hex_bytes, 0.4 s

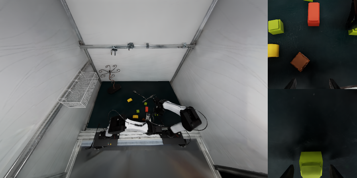R 271 859 341, 0 100 -1, 97 0 -24, 54. L 137 814 237, 9 78 62, 99 0 -14, 52. Camera 886, 0 77 64, 100 0 0

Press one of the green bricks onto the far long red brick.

7FC7FE8147F17FE7F96B08008008008008008006CF
